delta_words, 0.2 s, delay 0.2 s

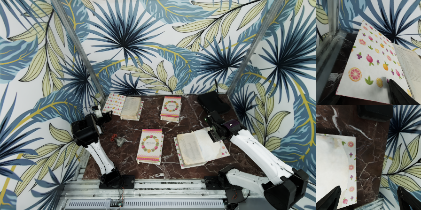R 361 686 363, 47 77 43, 80 -58 17, 90. L -418 816 611, 15 30 94, 93 -37 -4, 68. Camera 879, -2 77 64, 100 3 0

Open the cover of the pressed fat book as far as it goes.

R right 0 close 1 L up 16 near 44 tipaway 2 cw 1 tipleft 1 open 1
